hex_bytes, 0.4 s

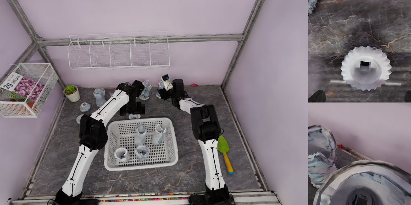R 49 769 759, -50 38 78, 83 -3 55, 56. L -129 797 574, -2 99 17, 100 1 7, 89. Camera 876, -1 77 64, 100 1 0

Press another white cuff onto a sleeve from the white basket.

75D7FF8537FA80A7EFD3F8E185E8E27A39697C2003
